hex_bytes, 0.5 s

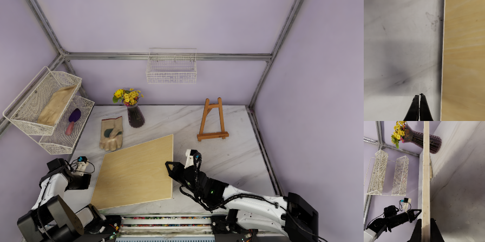R -49 702 321, -68 31 66, 43 90 2, 8. L -464 859 298, 2 95 31, 100 -2 0, 0. Camera 902, 1 78 63, 100 -1 0

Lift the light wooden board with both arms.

7F38078037FE7F8802FFF8048038027EF7F97F9FFF
